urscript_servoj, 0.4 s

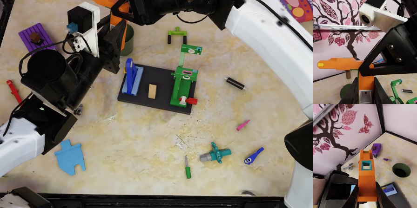R joints 34 115 119 -39 -38 7, 388 89 314, 20 87 -45, 80 -41 -44, 28. L joints -30 73 38 39 -2 0, 366 105 292, 89 -46 8, -46 -89 0, 27. Camera -2 12 712, 41 1 -91, 1 -100 -1
servoj([0.5934, 2.0087, 2.0757, -0.6741, -0.6577, 0.1189]) # right
rq_move(178) # right
servoj([-0.5187, 1.2713, 0.6552, 0.6869, -0.0333, -0.0075]) # left
rq_move(181) # left

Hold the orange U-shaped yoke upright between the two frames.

rq_move(141) # right
servoj([-0.5187, 1.2687, 0.6566, 0.6801, -0.0340, -0.0065]) # left
rq_move(255) # left
